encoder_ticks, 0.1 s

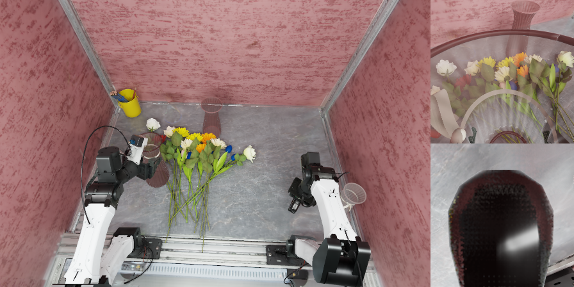R joints -4 69 52 -68 2 27, 195 -326 111, 8 -6 -99, -52 -85 1, 33. L joints 2 46 47 -33 27 11, 276 242 248, 77 -41 -49, -43 -90 8, 66. Camera -131 -8 988, 54 2 -84, 5 -100 1
2005,2831,2645,1270,2069,2359,33,2076,2573,2583,1668,2351,2168,66

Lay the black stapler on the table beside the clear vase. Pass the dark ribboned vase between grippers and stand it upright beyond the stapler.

1859,2861,2591,1394,2070,2342,0,2006,2699,2680,1787,2544,2261,26
